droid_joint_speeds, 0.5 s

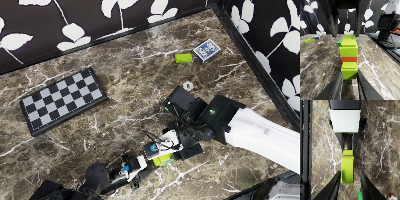R joints 32 87 63 -54 -21 -60, 229 -97 118, -2 41 -91, 100 4 -1, 42. L joints -40 127 30 83 47 10, 220 -43 43, 4 -99 -16, -100 -4 2, 31. Camera 137 -8 759, 37 -13 -92, -36 -93 -1

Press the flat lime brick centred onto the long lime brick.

[-0.32, 0.06, 0.04, 0.17, 0.03, 0.33, 0.48, 0.00, 0.00, 0.00, 0.00, 0.00, 0.00, 0.76]
